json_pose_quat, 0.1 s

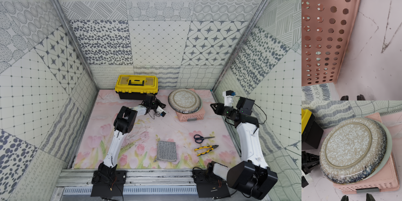R 349 -343 263, 80 29 -52, 9 -92 -37, 20. L 519 -65 31, 34 -84 -42, -28 34 -90, 8. Camera -117 60 882, 63 -1 -77, -1 -100 1
{"right": {"position": [0.349, -0.343, 0.263], "rotation": [0.190, -0.871, 0.045, -0.451], "gripper": 0.020}, "left": {"position": [0.519, -0.065, 0.031], "rotation": [0.070, -0.216, 0.814, -0.534], "gripper": 0.008}}

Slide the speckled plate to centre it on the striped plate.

{"right": {"rotation": [0.191, -0.871, 0.045, -0.450]}, "left": {"position": [0.527, -0.070, 0.068], "rotation": [0.103, -0.185, 0.797, -0.566], "gripper": 0.009}}
